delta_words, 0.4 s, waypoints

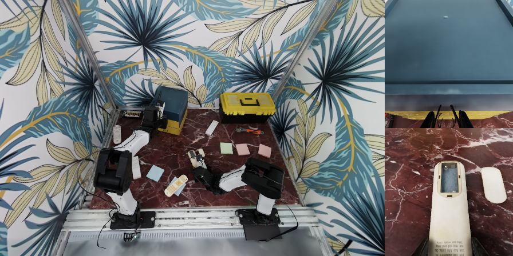R 78 886 378, -28 61 74, 93 -1 36, 43. L -132 715 608, 21 51 83, 97 0 -25, 26. Camera 901, 4 80 60, 100 -5 0

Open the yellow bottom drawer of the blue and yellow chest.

R left 1 up 2 away 1 tipaway 0 close 43 L left 9 down 32 near 39 tipnear 6 tipleft 1 close 26
